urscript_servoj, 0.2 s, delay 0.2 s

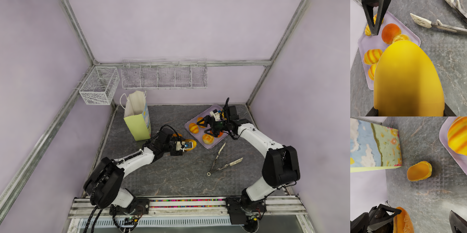R joints 12 94 70 -28 -44 39, 376 -104 196, 29 78 -55, -4 -57 -82, 97. L joints -37 84 46 2 21 52, 287 7 146, 36 -74 -57, -88 -6 -48, 60. Camera -114 68 900, 64 -1 -77, -2 -100 0
servoj([0.2106, 1.6367, 1.2268, -0.4863, -0.7713, 0.6844]) # right
rq_move(1) # right
servoj([-0.6534, 1.4705, 0.8050, 0.0280, 0.3666, 0.8998]) # left
rq_move(97) # left

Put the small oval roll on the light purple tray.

servoj([0.2406, 1.5006, 1.0879, -0.2932, -1.0521, 1.0644]) # right
rq_move(0) # right
servoj([-0.5400, 1.3940, 0.7077, 0.3803, 0.6683, 1.0763]) # left
rq_move(179) # left
